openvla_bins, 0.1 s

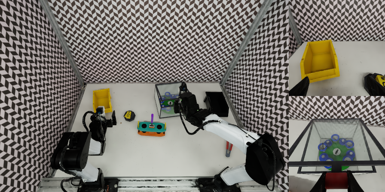R 200 33 858, -10 -29 95, 99 -12 7, 30. L -234 101 898, 2 -66 75, 100 0 -2, 94. Camera 886, -1 -63 -77

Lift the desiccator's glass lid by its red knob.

127 116 124 134 127 129 65 128 128 128 128 128 128 255
